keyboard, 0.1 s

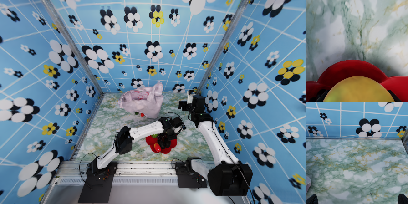R 251 545 444, -1 50 86, 100 0 1, 92. L 150 733 270, 32 94 11, 19 5 -98, 67. Camera 799, 0 77 64, 100 0 0

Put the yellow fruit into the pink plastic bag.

L> a7 r22 w2 i1 q1 l1 x40
